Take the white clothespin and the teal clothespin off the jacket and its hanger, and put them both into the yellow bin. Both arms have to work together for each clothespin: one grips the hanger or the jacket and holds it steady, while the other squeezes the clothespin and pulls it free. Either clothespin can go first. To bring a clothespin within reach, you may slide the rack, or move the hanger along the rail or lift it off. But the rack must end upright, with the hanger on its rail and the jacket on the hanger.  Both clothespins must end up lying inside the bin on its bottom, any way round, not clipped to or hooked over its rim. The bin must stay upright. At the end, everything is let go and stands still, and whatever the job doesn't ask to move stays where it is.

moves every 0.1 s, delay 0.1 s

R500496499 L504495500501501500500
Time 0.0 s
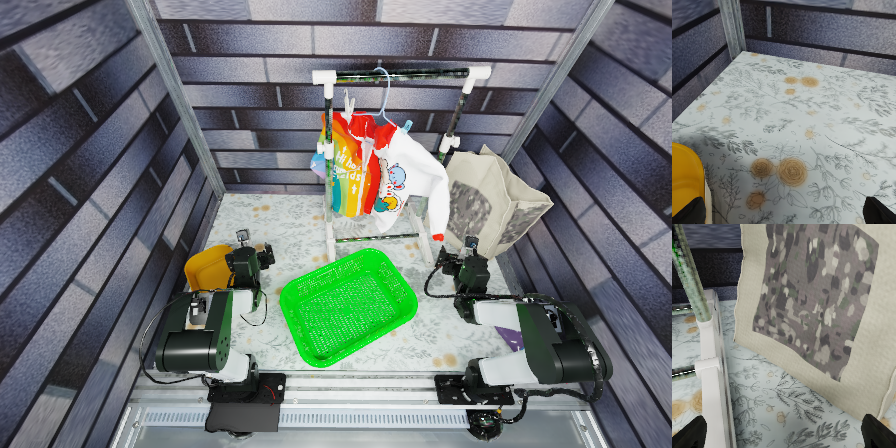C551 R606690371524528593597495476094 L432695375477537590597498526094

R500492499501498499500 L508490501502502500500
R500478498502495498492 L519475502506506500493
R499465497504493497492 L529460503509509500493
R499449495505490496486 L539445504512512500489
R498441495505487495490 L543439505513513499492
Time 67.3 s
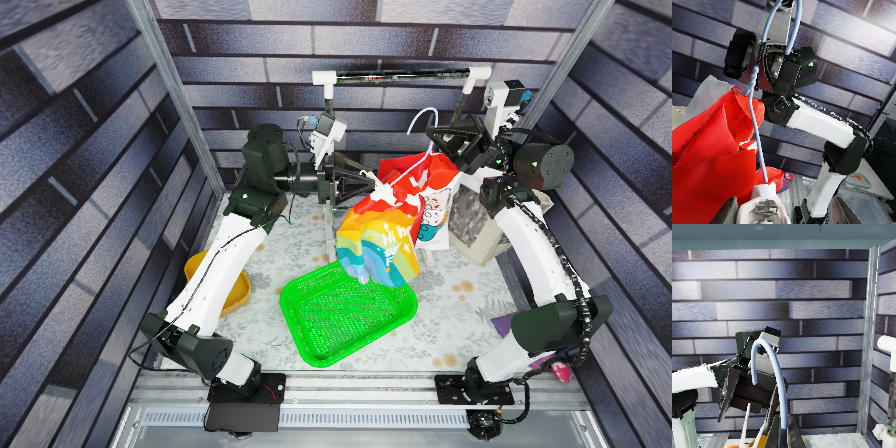C551 R543571355404472506505502600004 L520589345600495497495467406056

R503496508497503503498 L503509506
R503496508497503503498 L502505503
R503496507498503503498
R503496507498503503498
R503496506498503503498
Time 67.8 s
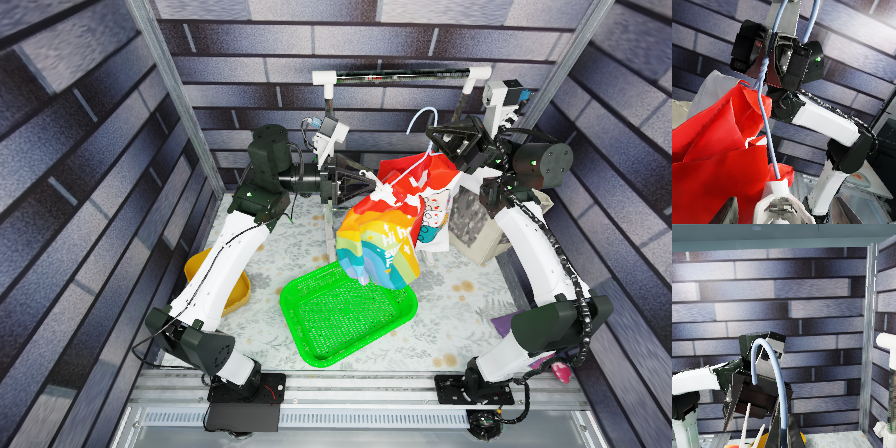C551 R543571356404472506505504600004 L521591347600496497496465407056

R503496506498503503498
R503495506498503503498
R503495506499503503498
R503495506499503503498
R503495505499503503498
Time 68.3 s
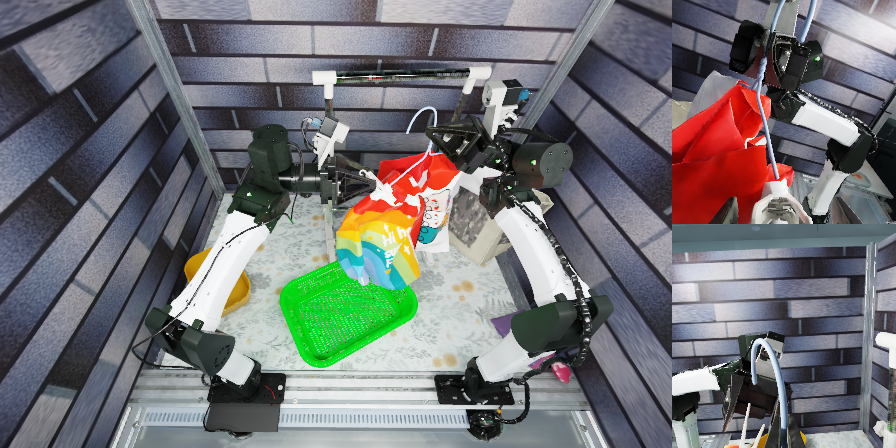C551 R543571356404472507506504600004 L521591347600496497496465406056

R503495505499503503498
R503495505499503503498
R503495505499503503498
R503495505499503503498
R503496504500502502498
R503497503
R502498501
R502499501
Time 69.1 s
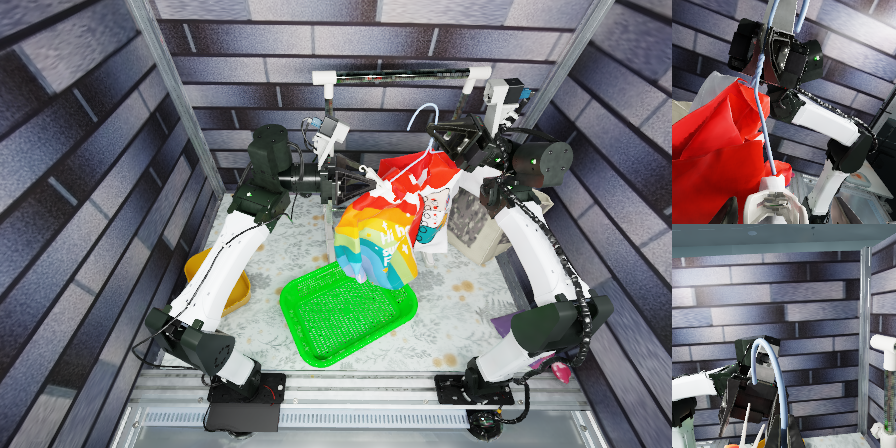C551 R544570357405470508507505600004 L521591347600496497496465406056

hold
L500499502
L500498504498501500500
L501497506497502500500
L501498508495502500500
L500501507495502501500
L499501504495502501500
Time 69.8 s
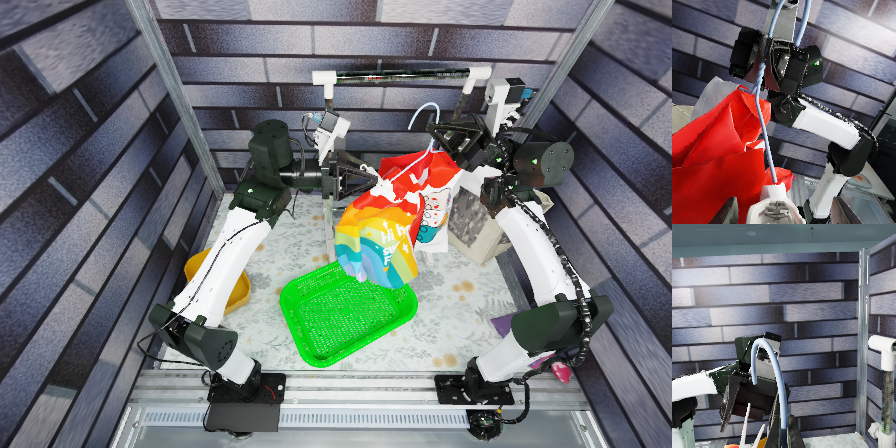C551 R544570357405470509508505600004 L521589348600496497495465406056

L499501501496502501500
L499502500496502501500
L499503501496501501500
L499504502496501501500
L499504502497501501500
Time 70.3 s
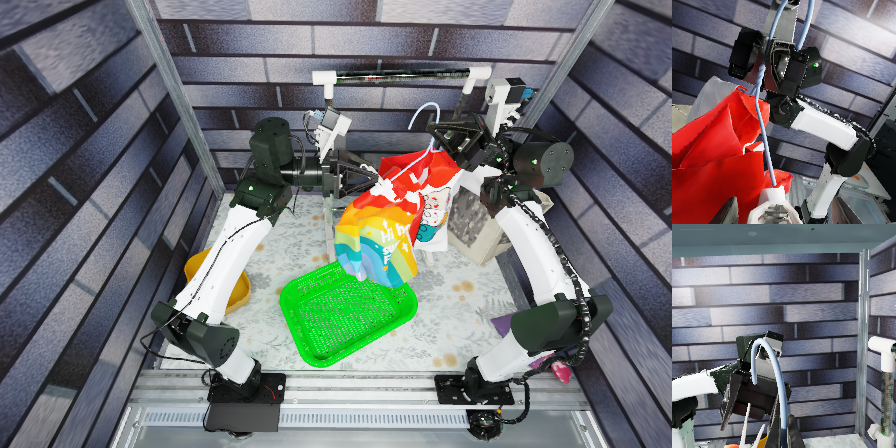C551 R544570357405470509508504600004 L522589348600496496495465407056

L499504502497501500500
L499503502497501500500
L499503502497501500500
L499504502
L499504502
L498504502
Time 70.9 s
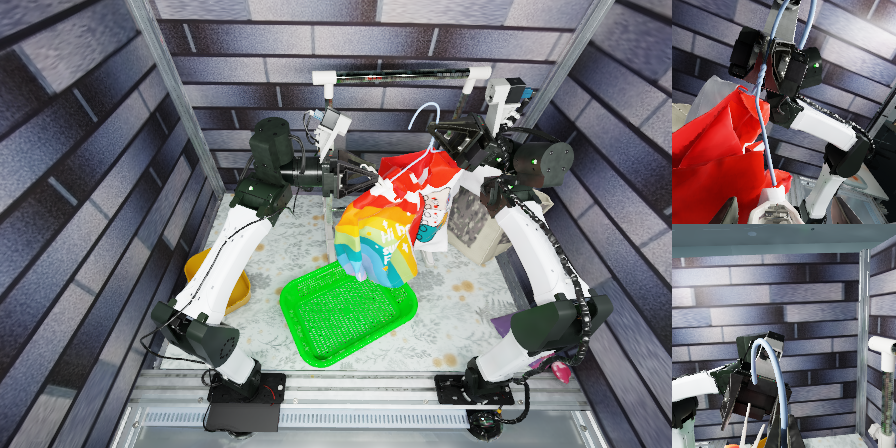C551 R544570357405470509508505600004 L522589348600496496495464407056

L499504502
L499504502
L499504502
L499504502
L499504502
L499504502
L499504502
L499504502
L499504502
L499504502
L499504502
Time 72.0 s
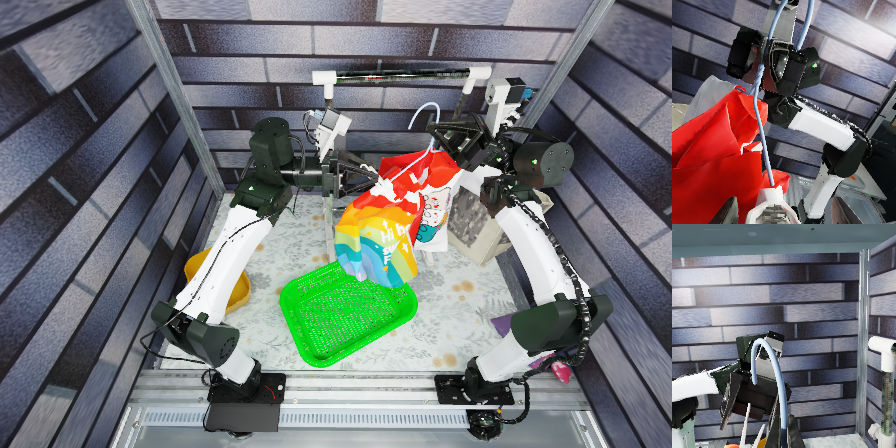C551 R544570357405470509508505600004 L522588348600495495494463407056

L499504503
L499506504
L498507505
L499507505
L498506504
L498504503
L498504503
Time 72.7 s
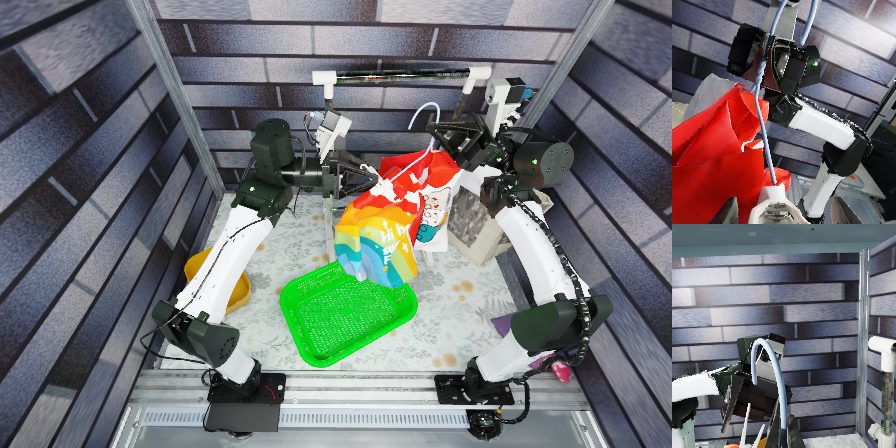C551 R544570357405470509508505600004 L522590348600495494493463407056

L498503503
L498503503
L498503503
L498503503
L498503503
L498503503
L499502502
hold
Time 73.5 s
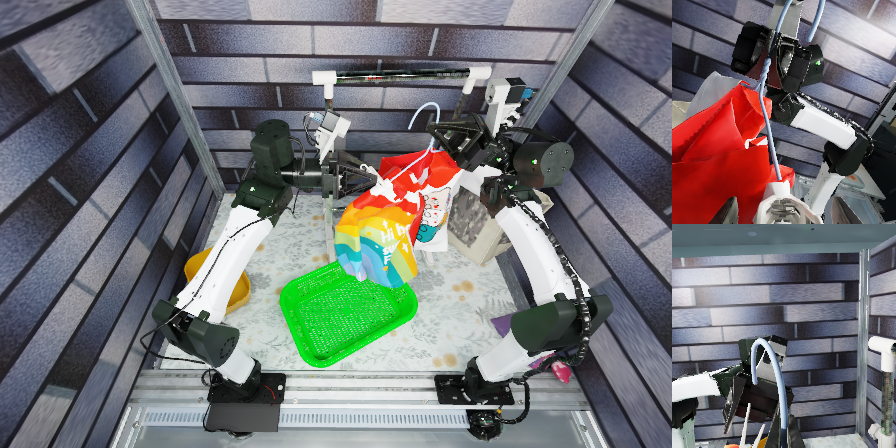C551 R544570357405470509508505600004 L521590349600496495494462408056

hold
hold
L500500500500500500460
L500500500500500500460
L500500500500500500463
R499499498 L500502500499500501481
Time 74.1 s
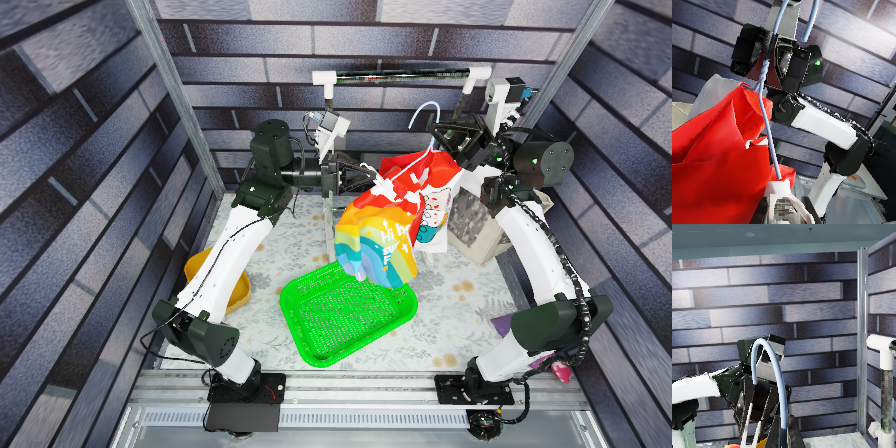C551 R545570358405470510508507599004 L521590349600495496494464407016

R498499497503500500497 L501502498498501501489
R498499496504500500498 L501502498497501501489
R498499496504500500498 L501502498497501501489
R499499497504500500498 L501502498497501501490
R499499497504500500498 L501502498497501501490
R499499497504500500498 L498500499497501501490
R499499497504500500498 L496498499497501501490
R499499497504500500498 L490493502497501501490
R500499497504500500498 L485489504497501501490
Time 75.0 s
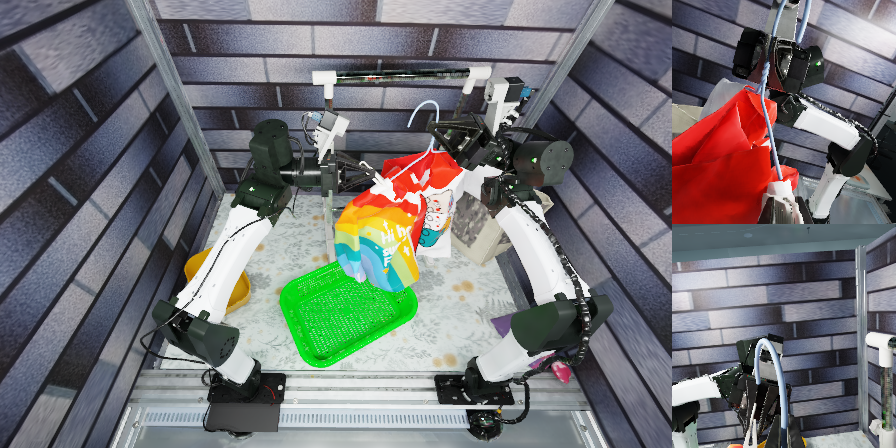C551 R545570358405470510508509599004 L521590350600495496495464407012

R500499497504500499498 L480487504497501501490
R500501497503500498498 L478486502
R501502498502500498498 L477486500
R503502499 L478485498
R505502500 L481485497
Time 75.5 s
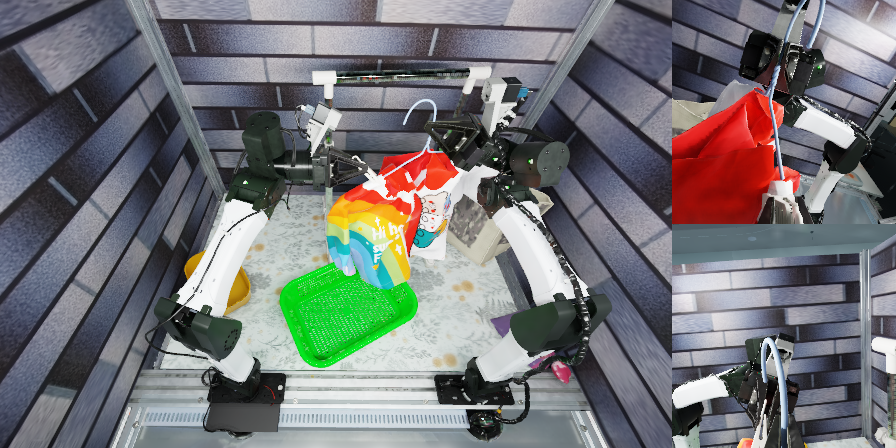C551 R543569357406468508506507600004 L517588352600496495493461408012

R506501501502502498498 L481486497
R507500502 L485489495
R503501500 L489489493
L489488492503501499490
L490487492504500499490
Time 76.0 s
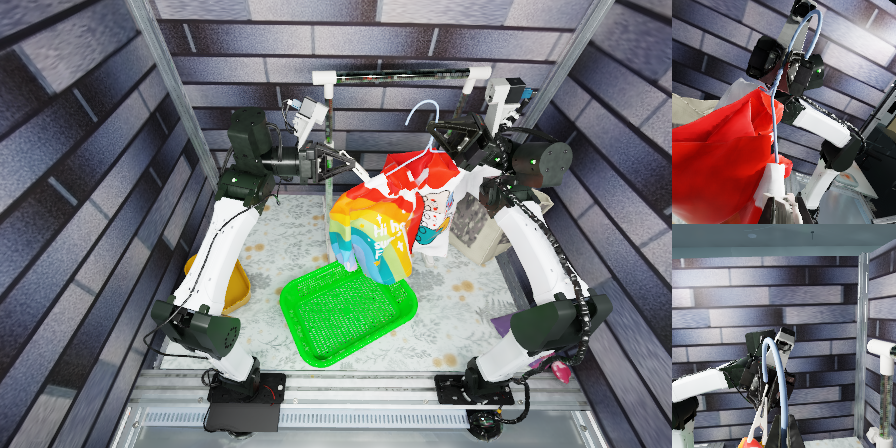C551 R544569357405469509508503600003 L511587353600496495494458409012

L492487492505500499490
R501501500497499499498 L495488492505500499490
R501501500497499499498 L497487491506500499490
L497488492505500499490
L497488493505499499490
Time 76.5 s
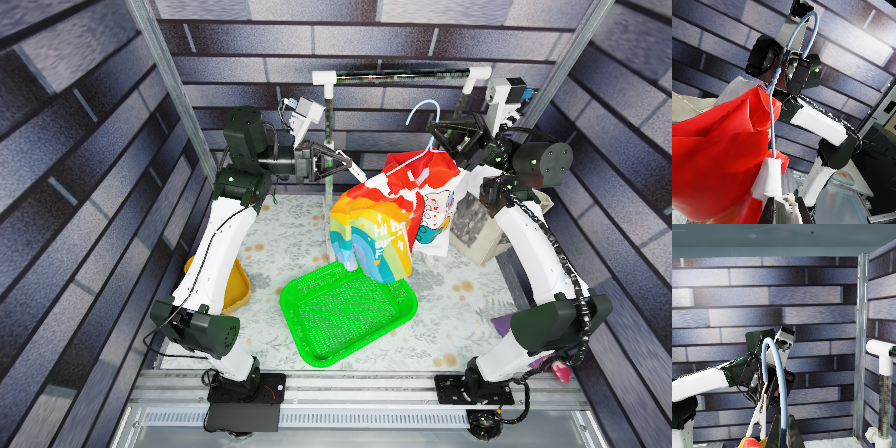C551 R544569357405469509509503600003 L510586353600496494493458410012

L497490494504499499490
L497491494504499499490
L497491495504499499490
L497491495504499499490
L497491495505499499490
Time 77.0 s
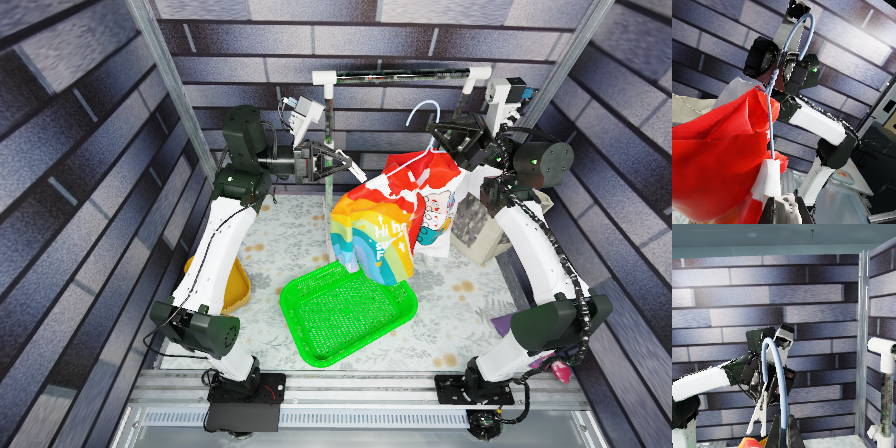C551 R544570357405469509508504600003 L510586353600496494493458409012

L497490495505499499490
L497491495505499499490
L497490495504499499490
L497490495504499499490
L498490495505498499490
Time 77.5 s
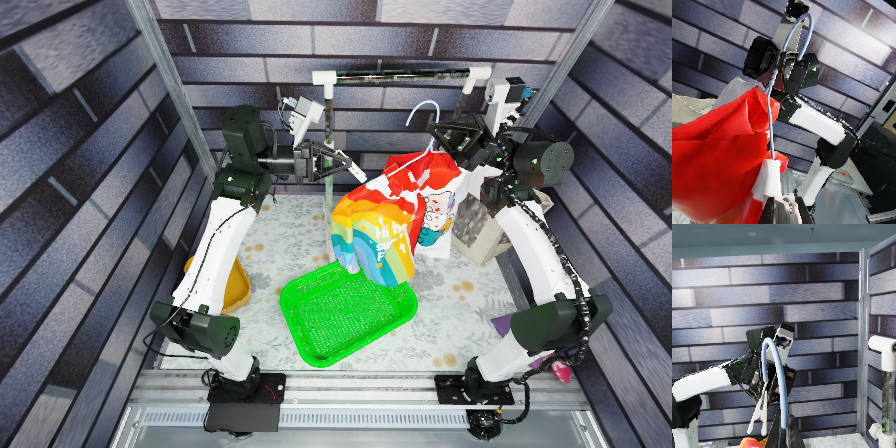C551 R544570357405470509507505600003 L509586352600496494493458410012

L498491495505498499490
L497491495504498499490
L497490495505499499490
L497491494505499499490
L497490494505499499490
L498490495505499499490
L497490495505498499490
L497490495505498499490
L498491495504498499490
L498491495505499499490
L492491495505497499490
L487492496504495499490
L477496499503489500490
L469500500502485500490
R500500500500502500498 L468509505501480501490
R501500500500503500498 L471516511499478502490
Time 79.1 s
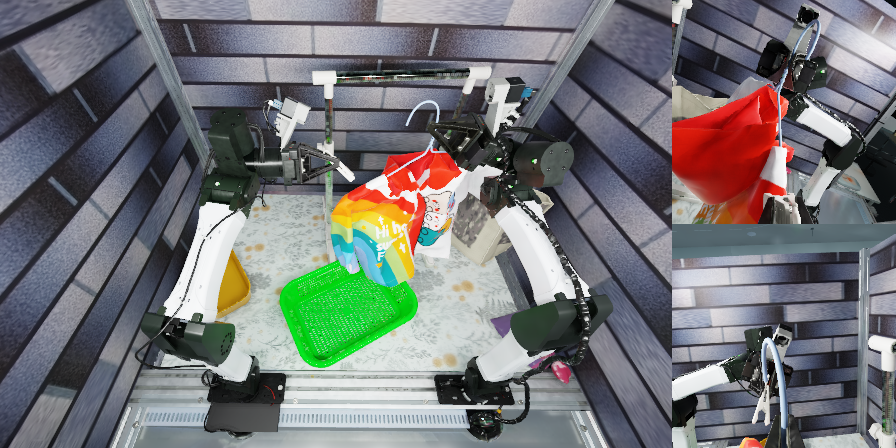C551 R544570357405470509508506600003 L501587353600497506504456410011

R502499501501507501498 L474523517498476504490
R504498500501511501498 L475527521496475505490
R506497501502517502498 L473532522495475506490
R508497504502521503498 L472534519495475507490
R506500507501518502498 L479524513498482506490
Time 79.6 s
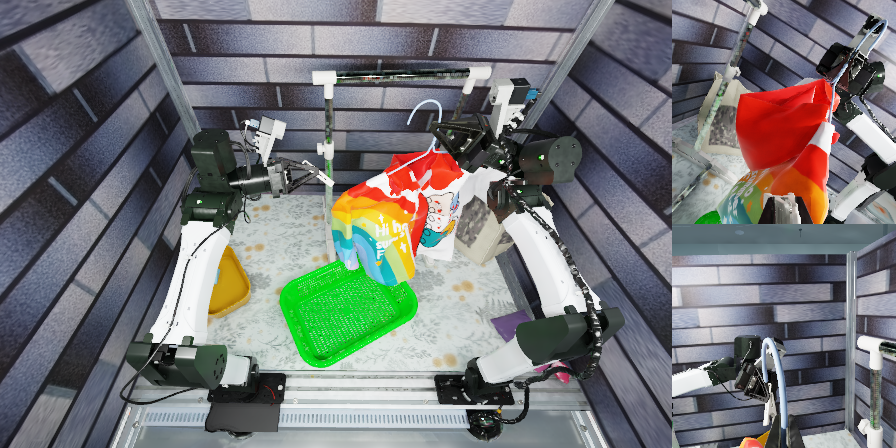C551 R545569356406470517517504598003 L492598359595503530527449419011

R506503512500519502498 L479524510499483507490
R506506515499520502498 L477526510499482509490
R504508514498518502498 L478524508499484508490
R505506510500519501498 L476525507499484509490
R506503507501520501498 L474528508498484510490
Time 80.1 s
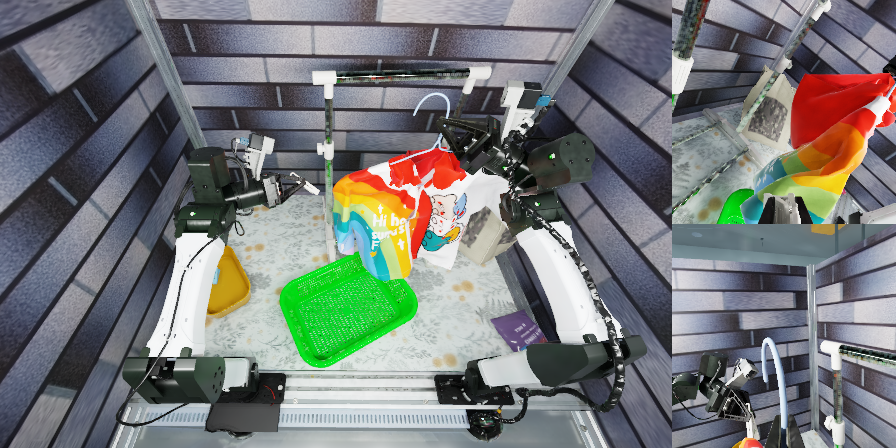C551 R548568358413467538538505592003 L483609363586513549547445431011

R505503505502517501498 L477525506498486509490
R505502505502518501498 L475528505497486511490
R506502506502520501498 L474530504497486512490
R505503506502518500498 L475527502497487511490
R507502505502519500498 L473530502496487512490
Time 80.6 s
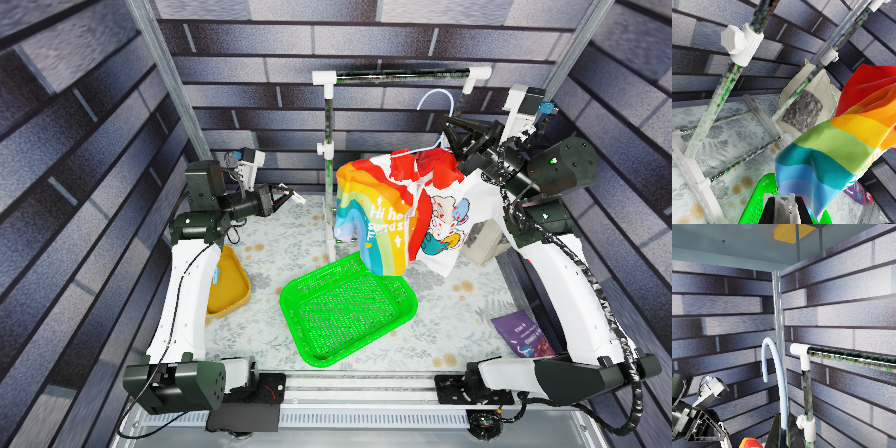C551 R550567360424466555557506582003 L474620366576525561562444445011

R508501505503520500498 L472531501496487513490
R507501503503518500498 L474528501496488513490
R508500503503518500498 L472530499495489513490
R509498503504519500498 L470531498494489514490
R507498501504517500498 L472529497495490513490
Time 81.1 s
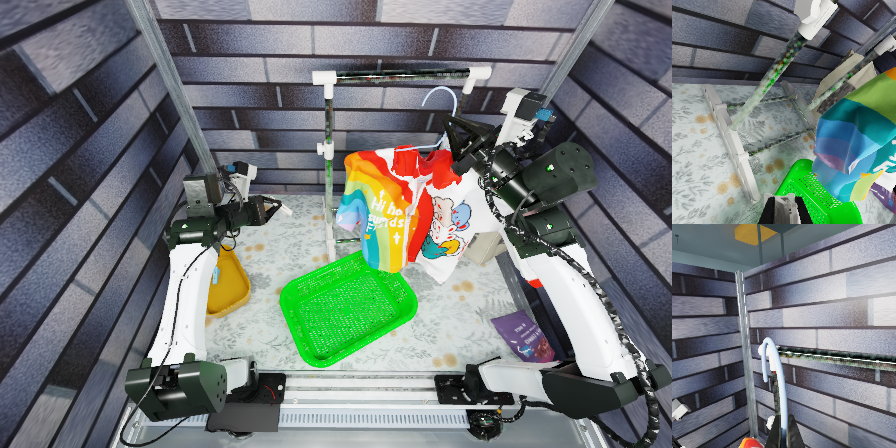C551 R553568362438466571574506567003 L465632366562539567575447461011

R508498501504518500498 L472530495493490514490
R509497500504520500498 L470531494493491515490
R508496499505517500498 L472526494494492514490
R509495502505518500498 L471530493492492515490
R510495506505520501498 L470532492490493516490
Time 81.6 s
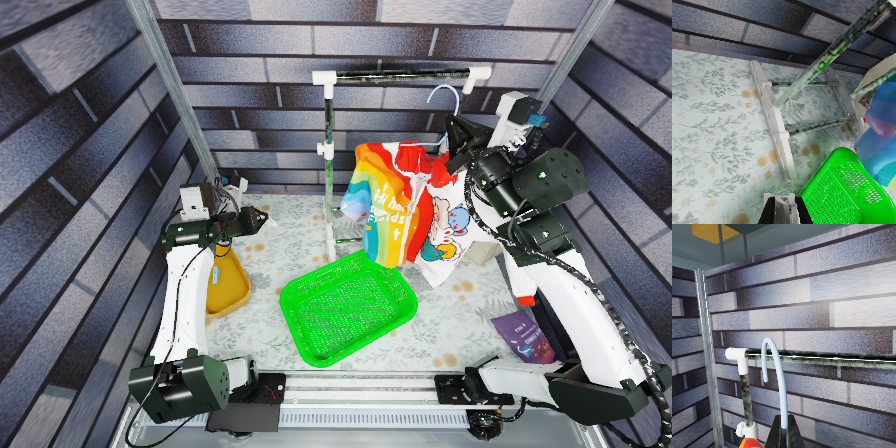C551 R554568363455466583587506549003 L455644365548554569586454477011

R508494506506517501498 L472529493491494514490
R506494516506518501498 L469532491489494514490
R506495527507519501498 L467535489486494515490
R502494525507516500498 L472530489488496513490
R499490527510514501498 L472530487487496514490
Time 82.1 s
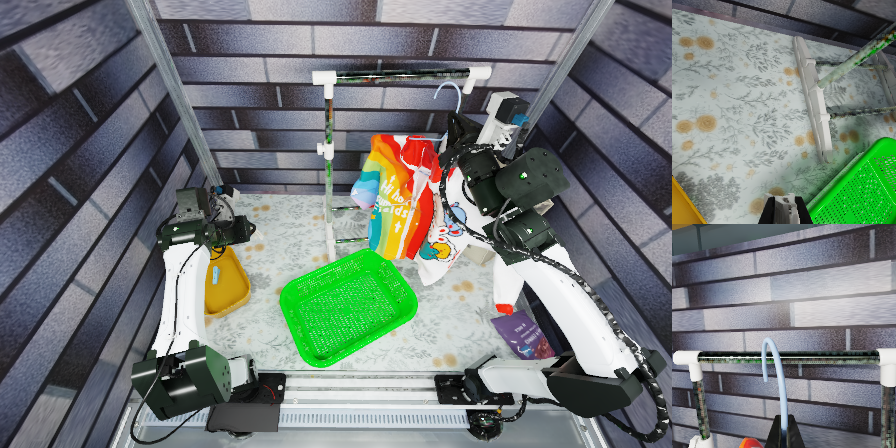C551 R557572372478468592597504525003 L443655363532570563593464493011

R499482526513514502498 L470530485486497514490
R499475520515511503498 L473526486487497513490
R492476521516506504498 L472527485486498513490
R486478522517502504498 L473525484485499513490
R482478522518499504498 L473522483486499512490
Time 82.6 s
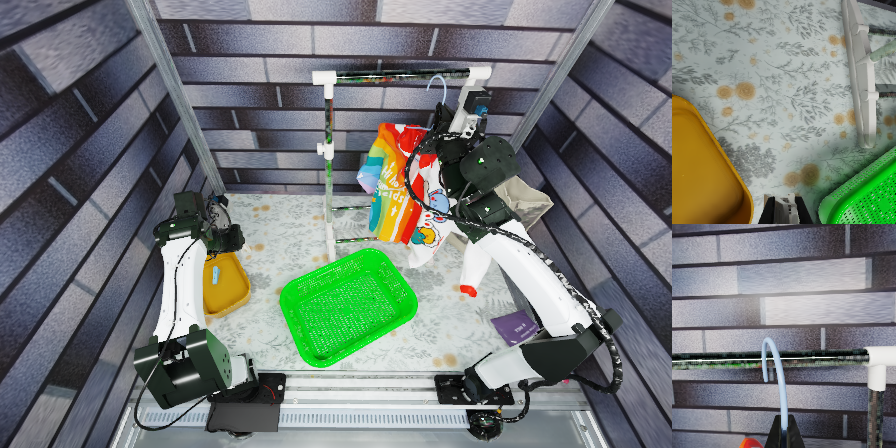C551 R556573386492463593600503510003 L434665358520583553597475503011

R477481523519496503498 L470522480483499513490
R473482522520493503498 L467521477482500514490
R478479511518492503498 L474514481486501511490
R482478502517492502498 L472514479485502511490
R488477495515493502498 L470515476483503512490
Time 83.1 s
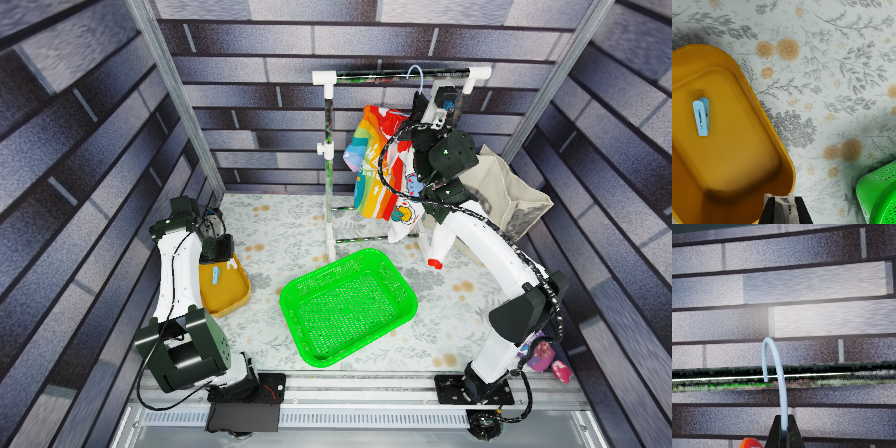C551 R547576399491455589599504512003 L424674352510593535599486510011

R492474491515494502498 L475511480485503510490
R493477490513495502498 L480517484488503508490
R494483491510495501498 L485519488491503507490
R494486492509496500498 L485522490492503506490
R494487493508496500498 L486524492493502505490
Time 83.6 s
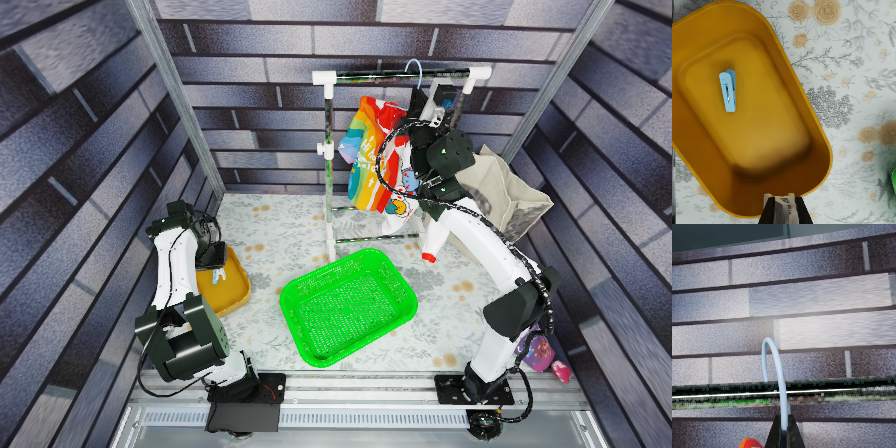C551 R547572399491450586599505514003 L418681347503597522599494511011

R494487493508496500498 L487520494494502505490
R494488493508496500498 L490514496496503504490
R494488493508496500498 L492511497497503504490
R494489494508496500498 L493511498498503503490
R494488493508496500498 L494512498498502503490
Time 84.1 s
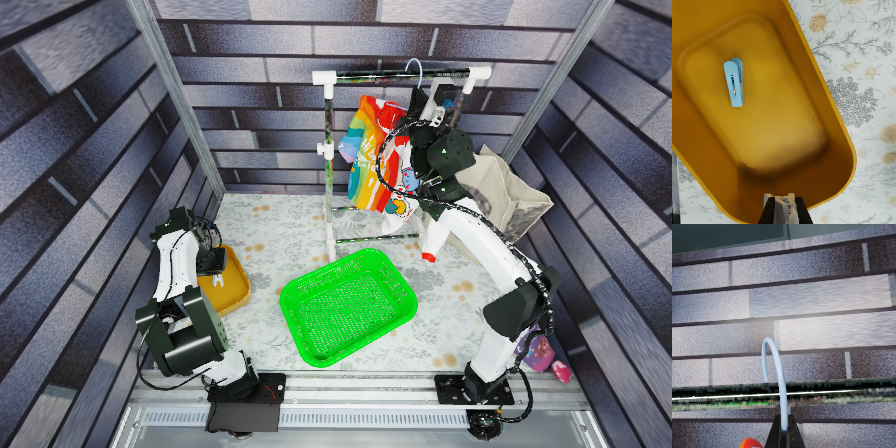C551 R547572399491449586599505514003 L415686346501598519599497511011

R494489493508496500498 L494512498498502502490
R494489494508496500498 L494511498498502502490
R494489494508496500498 L494510498498502502490
R493489494507496499498 L495508498498502502490
R493489494507496499498 L496505497498502502490
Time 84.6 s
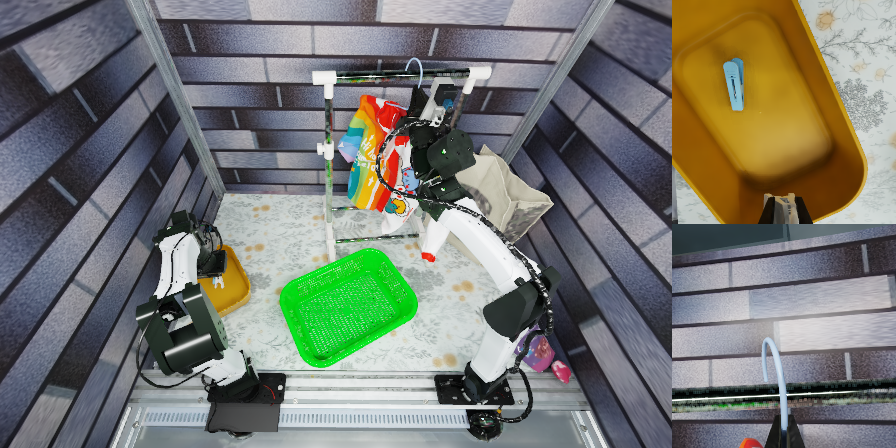C551 R547571399491449586599506514003 L414690347501598519599497511011

R493489494507496499498 L497504496498502502490
R493490494507496499498 L497503496498502502490
R493490494507496499498 L497503495498502502490
R493490494507496499498 L497502496498502502490
R493491494507496499498 L497502495498502502490
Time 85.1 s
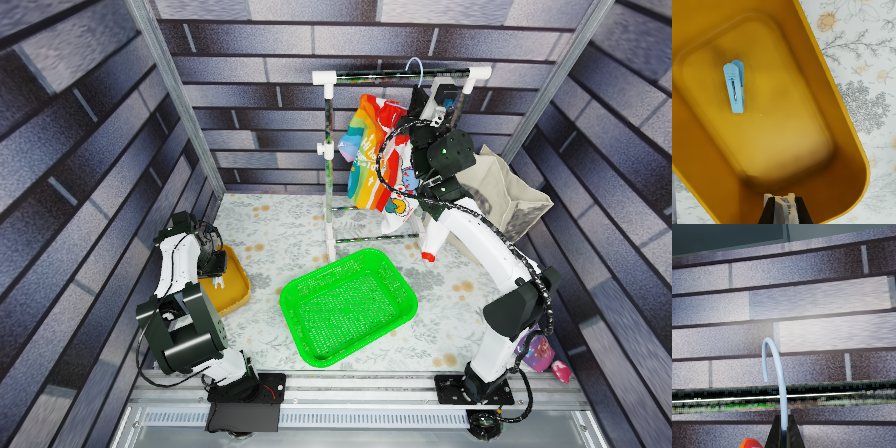C551 R547571399491449585599506514003 L414690347500598519599498511011

R493491494507496499498 L497502495497502502490
R493491494507496499498 L497502495497502502490
R493490494507496499498 L497502495497502502490
R493490494507496499498 L498501495498502501490
R494491495506496500498 L498501496498502501490
R495492495506497500498 L498501496498502501490
R496492495506497500498 L499501496498502501490
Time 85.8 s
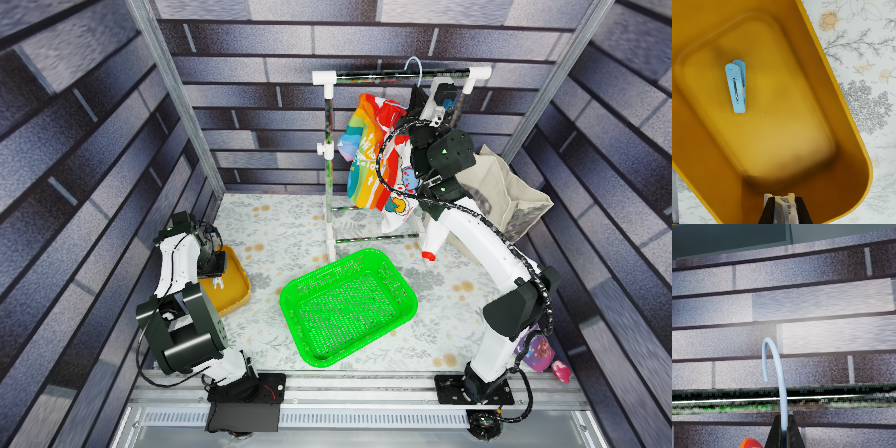C551 R546571398490448585599505515003 L414690347500598519599498511011

R496492495506497500498 L499501496498502501490
R496493496505497500498 L499501496
R496493496505497500498 L499501496
R497493496505498500498 L499501496
R497493496505498500498 L499501496
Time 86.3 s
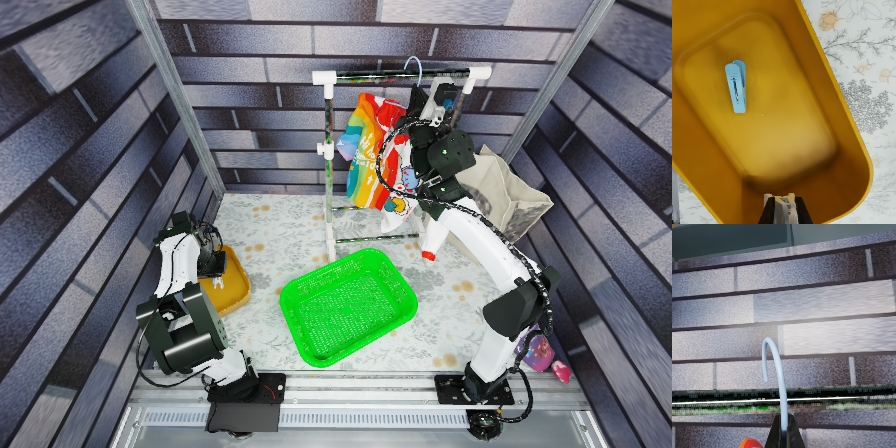C551 R546570398489447584599505516003 L414690347500598519599498510011

R497493496505498500498 L499501496
R497493496505498500498 L500501496
R497493496505498500498 L500501497
R497494496505498500498 L501501498
R498495497503498500498 L501501498
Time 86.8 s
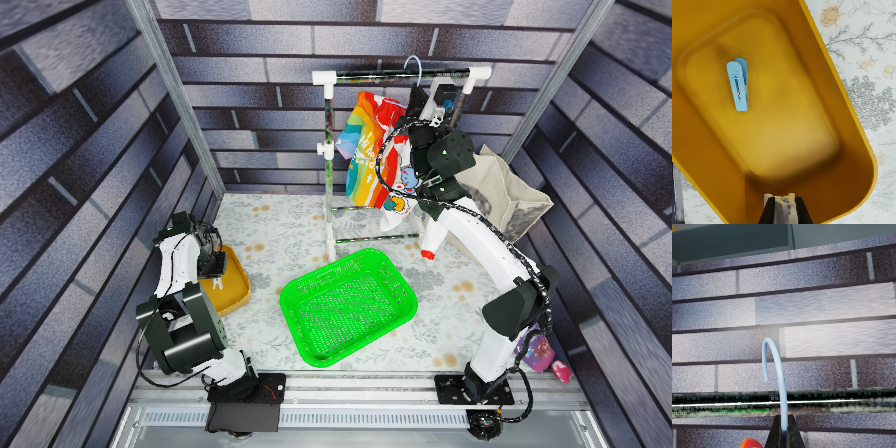C551 R545570398488445583598504517003 L413690346499598518600500509011

R499496498
R499498499
hold
hold
hold
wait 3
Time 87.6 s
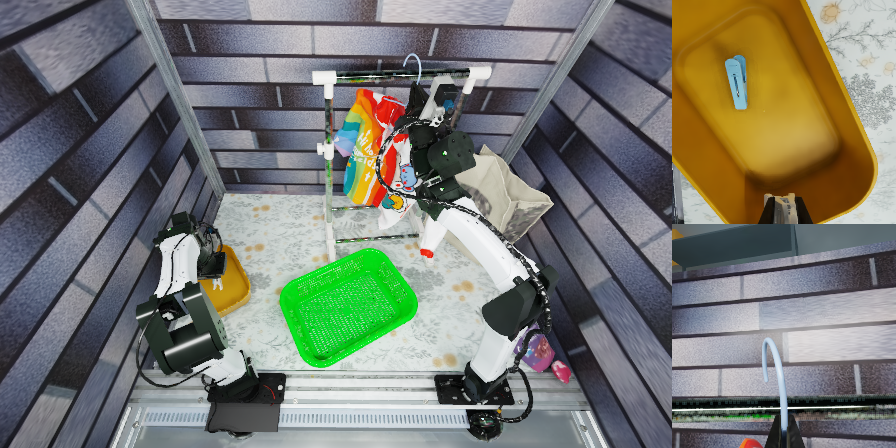C551 R545569397487444582598504518003 L414690346499599517600499508011

hold
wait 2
R499501504 L500506501
R498501508 L500511501
R496502517501500500498 L500525503
R493503525 L499535507
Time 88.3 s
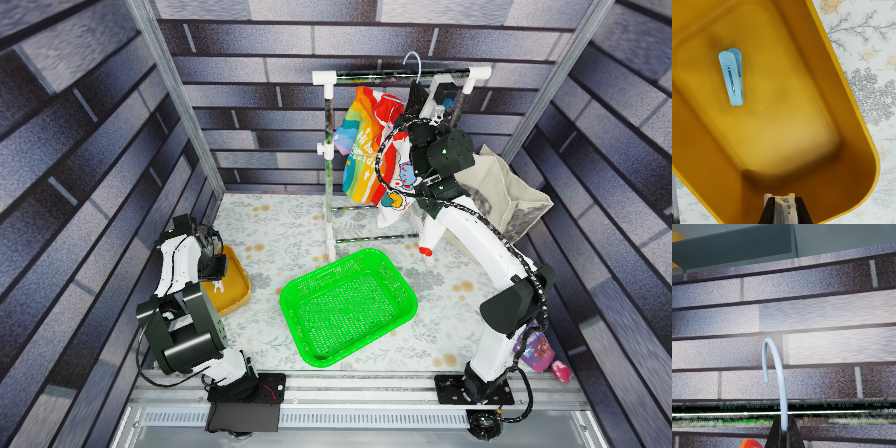C551 R545568399488443581598504518003 L414694344500599515600498509011

R492507530 L499541510
R491511531496500499498 L498540513504501502490
R493522522487499497498 L497528516505501503490
R495530513480499496498 L496518517506500503490
R497532506479499497498 L496508516506500503490
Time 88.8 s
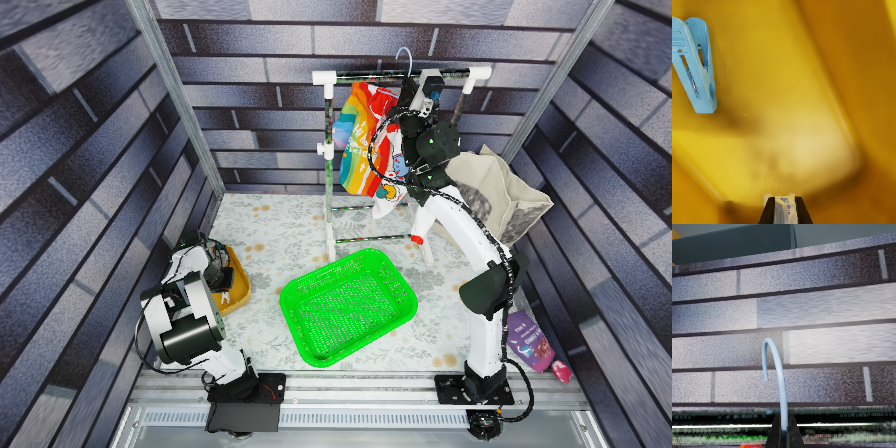C551 R542571409488444582598504517003 L415709343502599512600497509011

R500529500482499498498 L498503513505500502490
R503518495487500499498 L499500510504500501529
R505509492491500500498 L500500508503500501529
R505504492494501501498 L501500507502500501521
R504503493495501501498 L501500507
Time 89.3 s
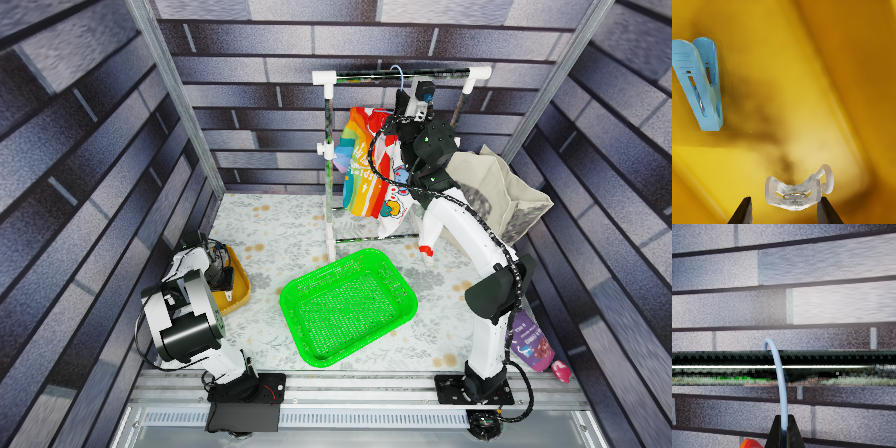C551 R541579411484459590598502518003 L414710345500599515600499509039

R503503494496501501498 L501494506
R503503494496501501498 L501488506
R503503494496501501498 L501473506
R503503494496501501498 L500458507
R503503494496501500498 L500455507503500501500
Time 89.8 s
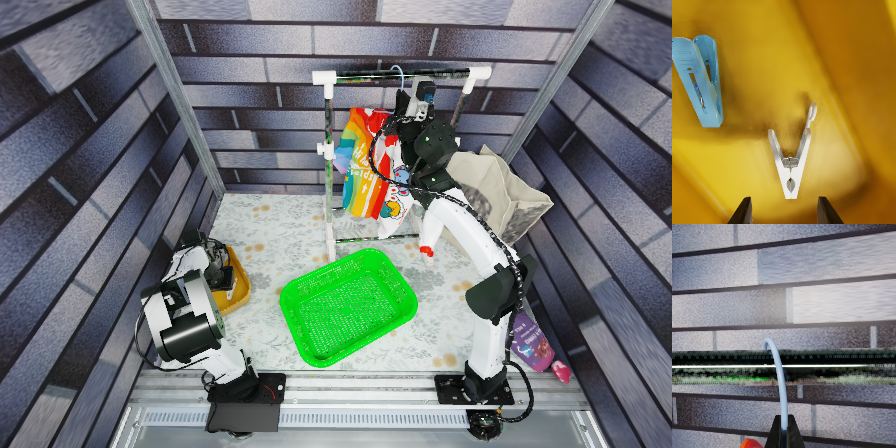C551 R541580411484459590598503519003 L414706345501599514600498509039

R503503494496501500498 L501454503503500501500
R503503495497501500498 L503459499
R503503496 L504463496
R502503497 L503466497
R502502497 L503470498
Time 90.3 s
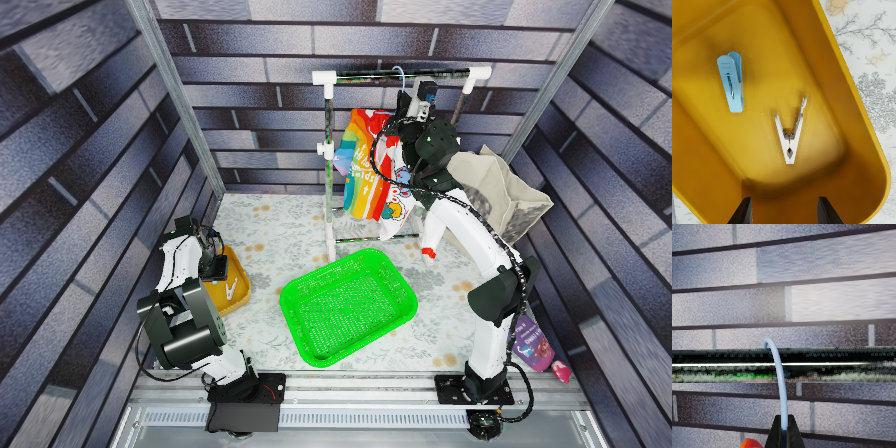C551 R542580410484460590598503519003 L413694346500599515600499509039

R501502497 L502475500
R501502497 L502478500
R502502497 L501479501503501501500
R502502498 L501478502504501501500
R502502498 L500478503504501501500
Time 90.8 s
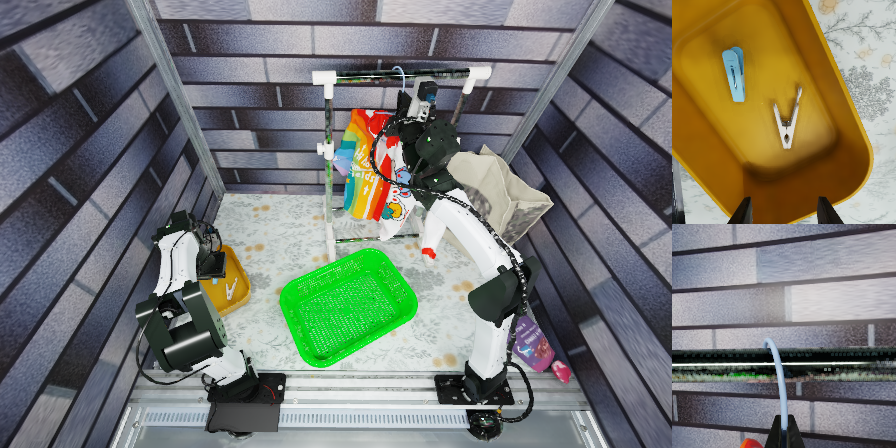C551 R542580410484460590598503518003 L414689345501599514600498509039

R501502498 L500477503504501502500
R501502498 L500479503504501501500
R501502498 L500483503504501501500
R501502498 L499485503504501501500
R501502498 L499487504504501501500
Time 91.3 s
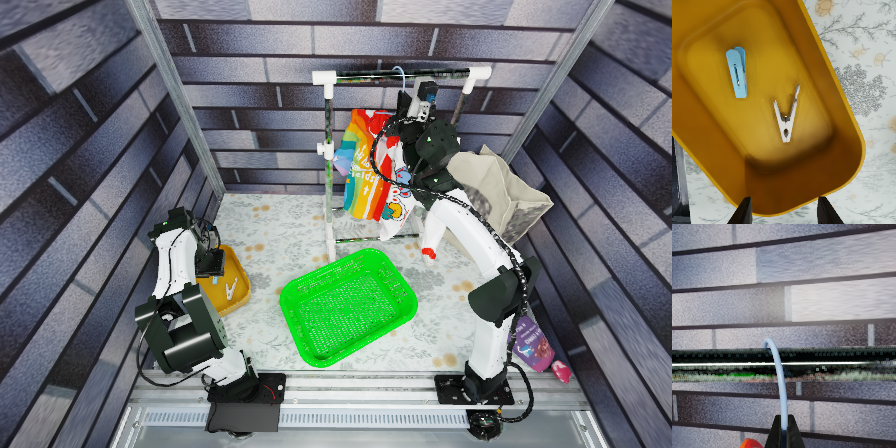C551 R542580410484460591598503518003 L414686344501599514600498508039

R501502498 L499487505504500502500
R500502499 L499487506505501502500
R499502500 L499487506505501502500
R499502500 L499487506505501502500
R499502500 L499487506505500502500
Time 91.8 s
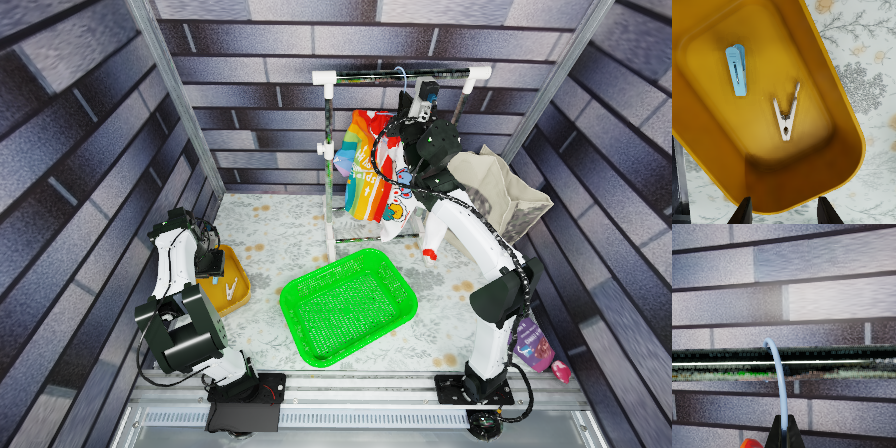C551 R542580409485461591598503518003 L414686344501599513600498508039

R499502500 L499487506505500502500
R499502500 L500489505504501501500
R498502500 L500491504503500501500
R499502500 L500492504
R498502501 L500492504
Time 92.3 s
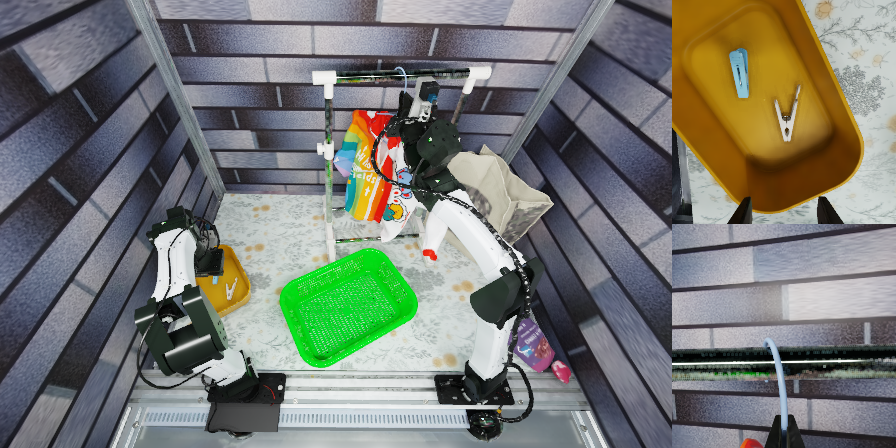C551 R543580409485461591598504518003 L414684344500599515600499508039

R498502501 L500492504503501501500
R498501501 L500492504503501501500
R498502501 L500494503
R498502501 L500495503
R498501501 L500495503
R498502501 L501495502
R498501501 L501495502
R498501501 L501495502
R498502501 L501495502
R498502501 L501495503
R498501501 L500496503
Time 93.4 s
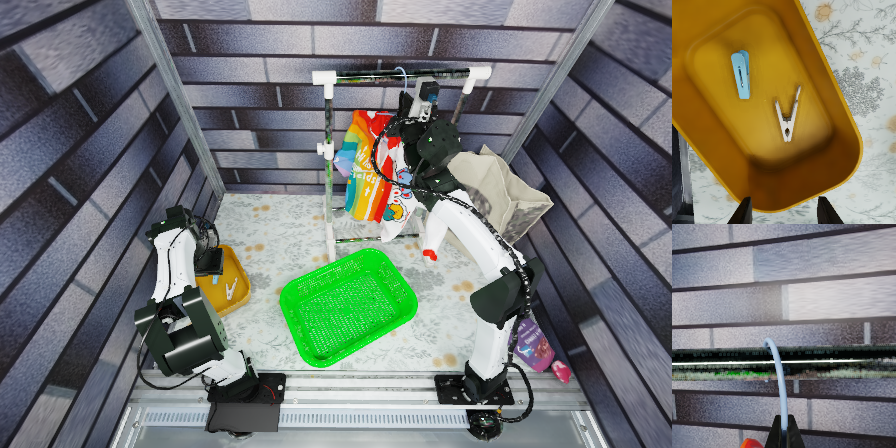C551 R543580409485461591598504518003 L414683345500599516600499508039

R498502501 L500497502
R498502501 L501498501
R498502501 L501499501
R498501501499500500514 L501499501
R498501501
R498501501 L501499501
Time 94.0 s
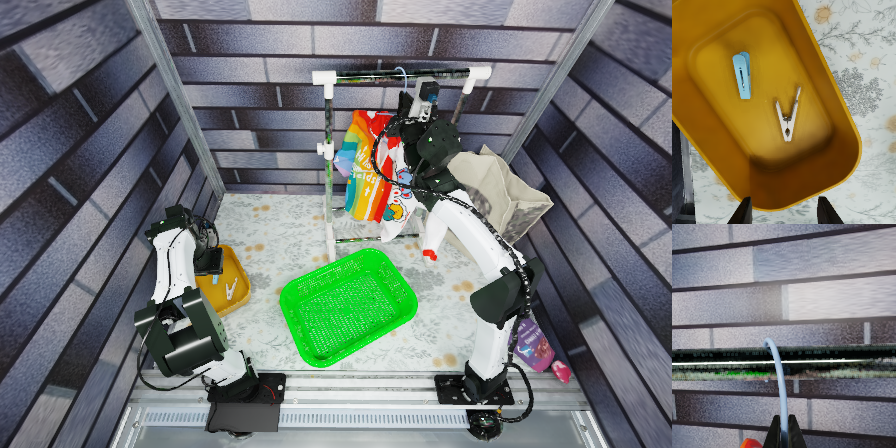C551 R543580409485461591598504517010 L414683345499599516600499508039

R498501501499500500491 L501499502
R497501501499499500491
R498501500
hold
hold
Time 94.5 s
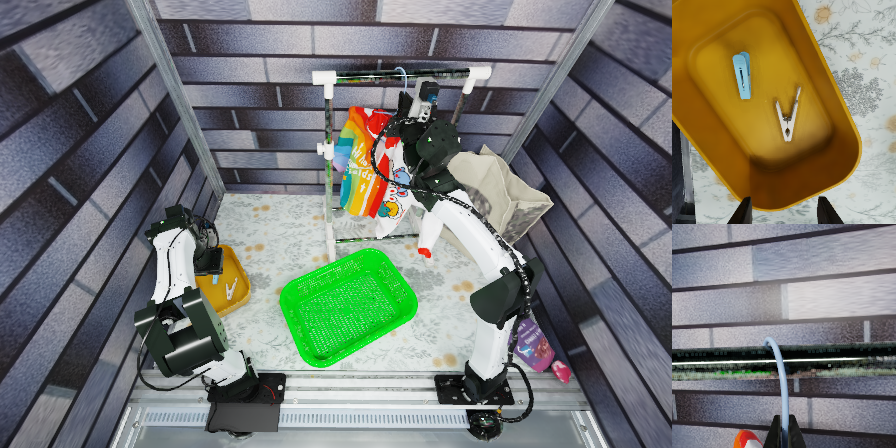C551 R542580409486462591598505517004 L414683345499599516600499508039

hold
hold
hold
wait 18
R499500501500500499505
R499500501500500499505
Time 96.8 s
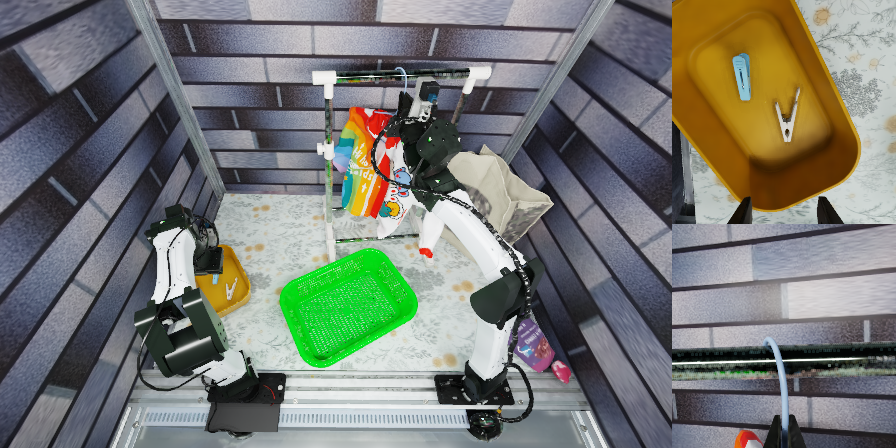C551 R542580409486462592598504517005 L414683345499599517600499508039

hold
hold
hold
hold
hold
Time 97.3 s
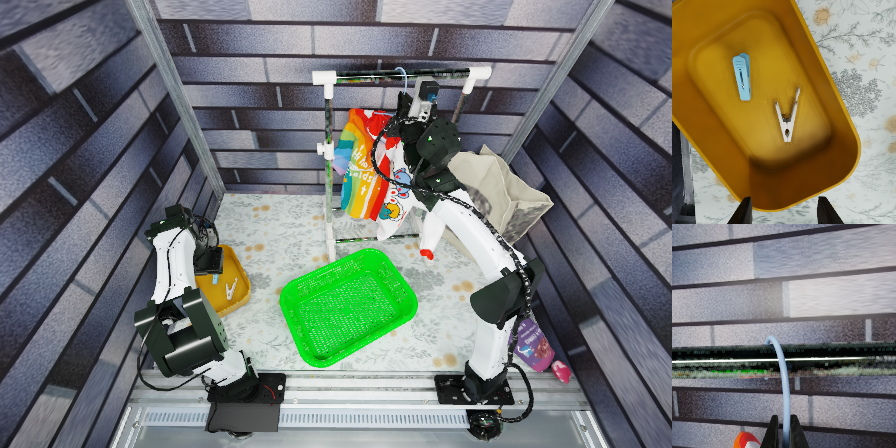C551 R542580409485463592598504518007 L414683345499599517600499508039

hold
hold
hold
hold
hold
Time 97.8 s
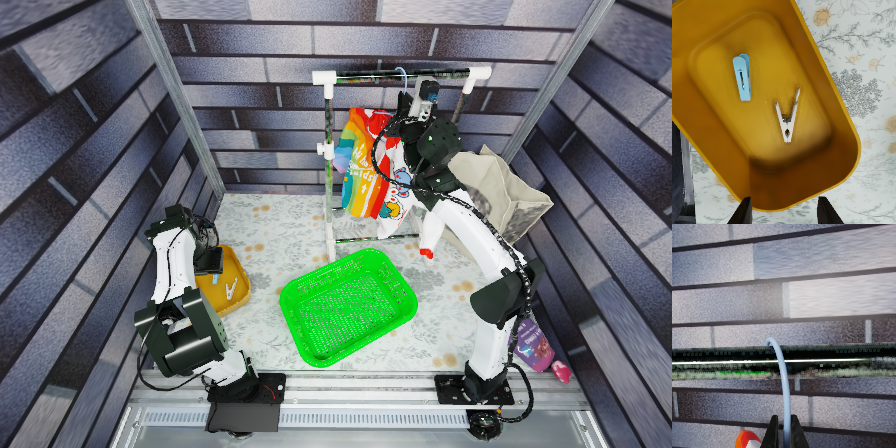C551 R542580409485463592598504518007 L414683345499599517600499508039

hold
hold
R500502502
R500503502
R500503502500500500507
